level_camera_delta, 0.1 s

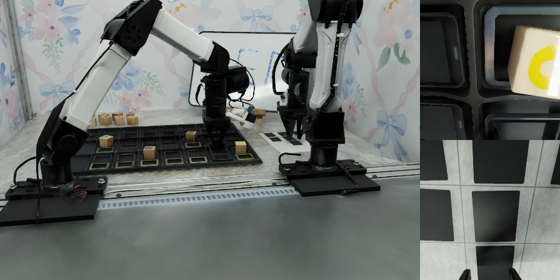R 258 345 1049, 0 100 1, 97 -1 24, 31. L 17 347 982, 2 100 8, 15 7 -99, 5. Camera 373, 0 32 95, 100 0 0

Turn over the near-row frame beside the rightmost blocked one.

R500500498499500500501 L500497500500500500495
